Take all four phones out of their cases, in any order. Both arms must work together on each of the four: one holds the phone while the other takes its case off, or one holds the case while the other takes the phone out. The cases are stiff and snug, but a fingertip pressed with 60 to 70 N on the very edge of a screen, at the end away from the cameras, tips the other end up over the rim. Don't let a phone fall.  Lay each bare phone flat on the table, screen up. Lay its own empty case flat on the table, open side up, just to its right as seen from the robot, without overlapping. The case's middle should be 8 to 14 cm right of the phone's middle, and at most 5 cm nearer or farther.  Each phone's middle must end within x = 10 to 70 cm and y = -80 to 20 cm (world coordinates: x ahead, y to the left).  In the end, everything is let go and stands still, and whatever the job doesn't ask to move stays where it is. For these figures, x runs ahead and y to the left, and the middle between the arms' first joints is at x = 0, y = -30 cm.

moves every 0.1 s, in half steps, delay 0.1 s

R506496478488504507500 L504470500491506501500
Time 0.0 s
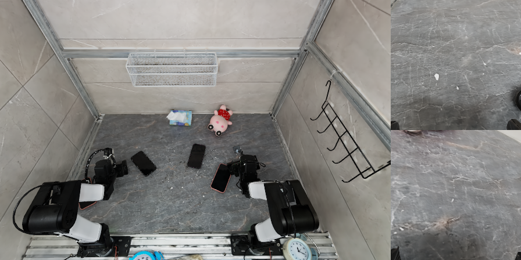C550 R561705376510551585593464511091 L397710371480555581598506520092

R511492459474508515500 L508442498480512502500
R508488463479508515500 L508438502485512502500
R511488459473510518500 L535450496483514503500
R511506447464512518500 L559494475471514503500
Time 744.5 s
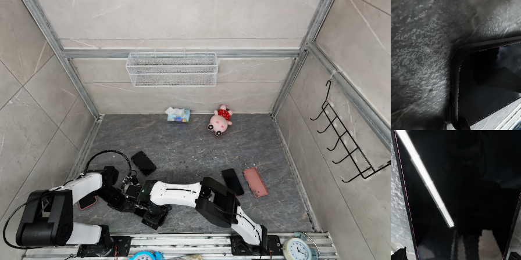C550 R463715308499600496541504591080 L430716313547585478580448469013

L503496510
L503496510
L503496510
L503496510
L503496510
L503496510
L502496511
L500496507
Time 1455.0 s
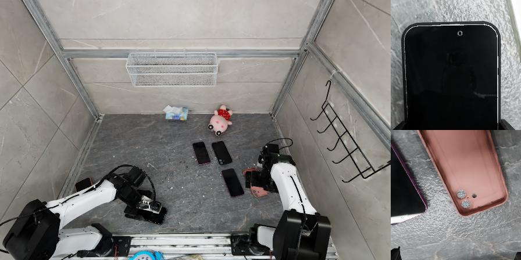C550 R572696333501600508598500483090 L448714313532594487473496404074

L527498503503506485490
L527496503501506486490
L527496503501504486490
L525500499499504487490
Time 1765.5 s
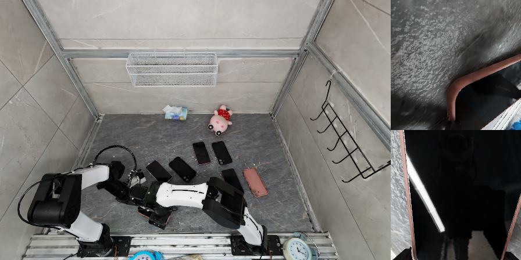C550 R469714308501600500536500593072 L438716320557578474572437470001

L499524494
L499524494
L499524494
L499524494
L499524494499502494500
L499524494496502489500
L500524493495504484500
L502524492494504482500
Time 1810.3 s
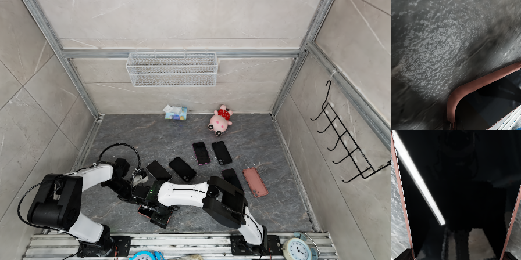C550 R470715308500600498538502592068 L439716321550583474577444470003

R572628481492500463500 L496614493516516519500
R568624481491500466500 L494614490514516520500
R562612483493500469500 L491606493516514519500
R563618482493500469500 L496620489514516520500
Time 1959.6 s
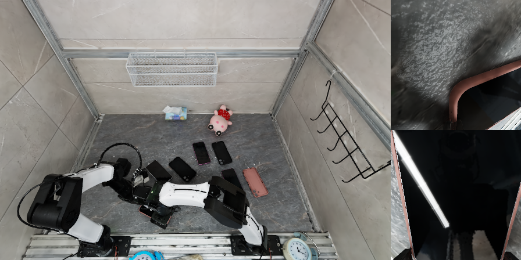C550 R471715308500600499542501591072 L438717322547585475578447467009

R506516499 L492540482501502506500
R506518499 L491540480498504508500
R506518499 L491540480498504508500
R506518499 L491540480498504508500
R506516499 L491540480498504508500
R505516497 L489540481498504508500
R505516497 L491540480498504508500
R506516499 L491540480498504508500
R506516499 L489540481498504508500
R505524497 L491540480498504508500
R504530495 L491540480498504508500
R504536495 L491540480498504508500
R504540495497500495500 L489540481498504508500
R503546494497500495500 L489540481498504508500
R503552494497500495500 L491540480498504508500
R503554494497500495500 L491540480498504508500
R501552495497500495500 L489540481498504508500
R501552495497500495500 L489540481498504508500
R501552495497500495500 L489540481498504508500
R501552495497500495500 L491540480498504508500
R501552495497500495500 L491540480498504508500
R501552495497500495500 L489540481498504508500
R501552495497500495500 L489540481498504508500
R501552495497500495500 L489540481498506508500
R500558496 L489540481498506508500
R496564498 L489540481498506508500
R495568499498500497500 L491540480498506508500
R493572500 L489540481498506508500
R489578502499500498500 L489540481498506508500
R488582503 L489540481498506508500
R488582503 L489540481498506508500
R488582503 L489540481498506508500
R488582503 L489540481498506508500
R488582503 L489540481498506508500
R488582503 L489540481498506508500
R488582503 L489540481498506508500
R488582503 L489540481498506508500
R488582503 L489540481498506508500
R486586504500500500500 L489540481498506508500
R483590507 L489540481498506508500
R482594508501500502500 L489540481498506508500
R478596510 L489540481498506508500
R477596509 L489540481498506508500
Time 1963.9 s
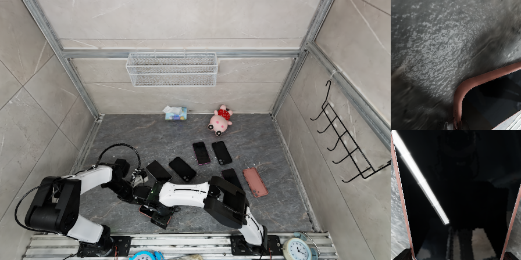C550 R471716308500600499542501591071 L438717322548585477578447467013

R476592510 L489540481498506508500
R475588508503500505500 L489540481498506508500
R475588508503500505500 L489540481498506508500
R475590508503500505500 L491540480498506508500
R475590508 L489540481499506510500
R476590510 L489540481499506510500
R476592510 L489540481498506508500
R475596508 L489540481498506508500
R475602508 L489540481499506510500
R474606506 L489540481499506510500
R474606506 L489540481498506508500
R474604506501500506500 L489540481498506508500
R474604506501500506500 L489540481498506508500
R474604506 L489540481499506510500
R473604509 L489540481499506510500
R475604508 L489540481499506510500
R475604508 L489540481499506510500
R474604506 L489540481498506508500
R474604506 L489540481498506508500
R476608507 L489540481499506510500
R479612508502500503500 L489540481499506510500
R481618507 L489540481499506510500
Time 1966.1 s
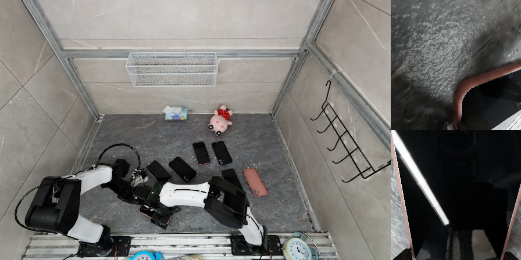C550 R471716308499600499542501591071 L438717322548585477578447467012

R483622507500500500500 L489540481498506508500
R482620506 L489540481499506510500
R482620506 L491540480499506510500
R484620505 L489540481499506510500
R482620506 L489540481499506510500
R482620506 L489540481498506508500
R482620506 L489540481499506510500
R482620506 L489540481499506510500
R481620504 L489540481499506510500
R500500500 L489540481499506510500
L489540481498506508500
R506512499 L489540481499506510500
R506514499 L489540481499506510500
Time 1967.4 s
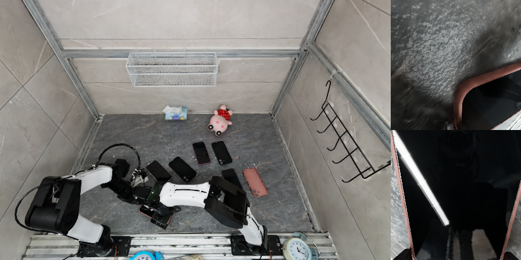C550 R471715308499600499542501591071 L438717322548585477578447467012

R505512497 L489540481499506510500
R505510497 L489540481499506510500
R505510497 L489540481499506510500
R506508499 L489540481499506510500
R506506499 L489540481499506510500
R506504499 L489540481499506510500
R505502497 L489540481498506508500
R505502497 L489540481499506510500
R503498498 L489528481498504508500
R503494501500500496500 L490518483497502506500
R503488501 L489506485496500505500
R502484499 L490496487497500502500
R502476499 L488482491
R500470500 L483470491
R497472502500500500516 L476464495
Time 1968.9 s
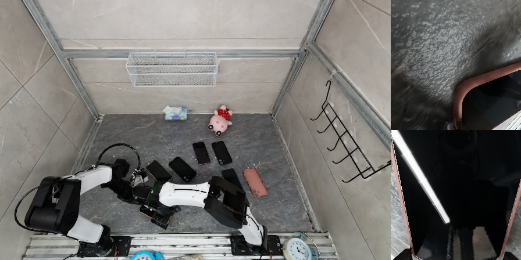C550 R472714308502600498542501591071 L438716321548585476578447468012

R494476501501500502516 L471464503
R495480503501500502510 L471470503
R494480501 L473476497
R492480502 L476478495
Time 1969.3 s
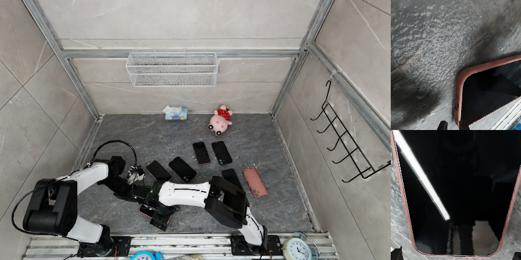C550 R472714308503600498542500591087 L435712323548585477579447469012

R492480502 L476480495
R492482502 L477480497
R497488502 L478482499
R498492501 L482484497
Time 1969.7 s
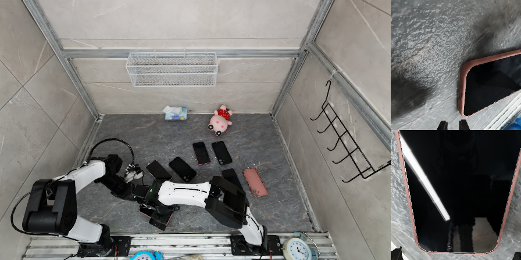C550 R471712308502600498542501591087 L432710324548585477579447468012

R498492501 L487488494
R498492501 L490492492
R498494501 L492494491
R498494501 L491494493
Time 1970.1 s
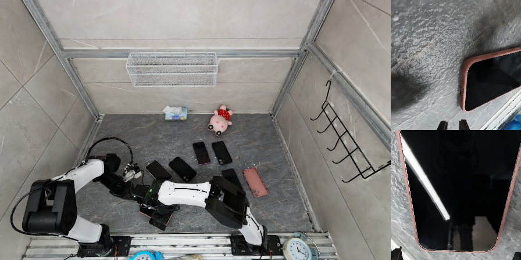C550 R471712308502600498542501591087 L432709324548585477579447468012

R498494501 L493494495
R498494501 L494494497
R498494501 L496496498
R498496501
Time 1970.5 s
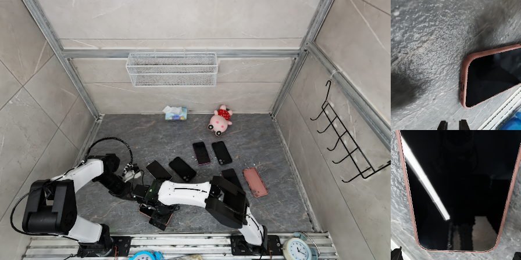C550 R471712308502600498542501591087 L431708323547585476578447468012

R498496501
hold
hold
hold
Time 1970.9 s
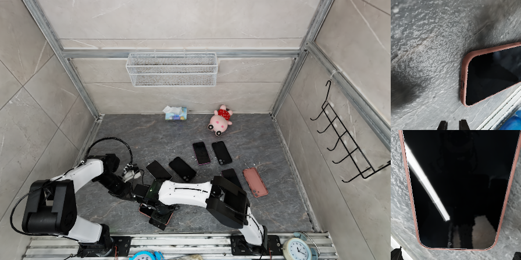C550 R471711308502600499542501591087 L431708323547585476578447467012

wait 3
R494504501
R490508503
R486512504
R484516505
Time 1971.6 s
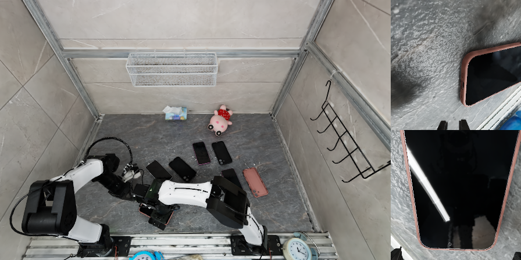C550 R470711308500600499542501591087 L431708323547585476578447467012

R488526503
R490534503
R497544502498500492500
R497546502498500492500
